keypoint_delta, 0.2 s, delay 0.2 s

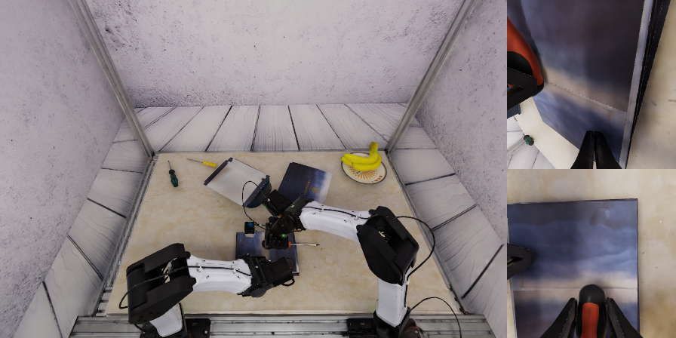R 37 837 395, -37 93 1, 3 0 100, 29. L -15 853 319, -6 81 58, -4 58 -81, 0. Camera 880, -1 75 66, 100 2 0

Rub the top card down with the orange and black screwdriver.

R566496497520506521519508463 L502503499507505490507506491
